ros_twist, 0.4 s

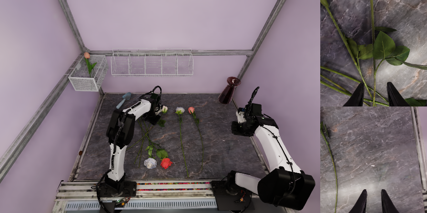R 260 -362 173, 40 -8 -91, -18 -98 1, 24. L 393 120 66, 12 -9 -99, -57 -82 1, 35. Camera -154 86 866, 66 -2 -75, -1 -100 1

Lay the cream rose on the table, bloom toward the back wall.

right_twist: {linear: {x: 0.000, y: 0.000, z: 0.000}, angular: {x: 0.00, y: 0.00, z: 0.00}}
right_gripper: {position: 0.024}
left_twist: {linear: {x: 0.002, y: 0.004, z: -0.030}, angular: {x: 0.01, y: 0.01, z: 0.02}}
left_gripper: {position: 0.035}
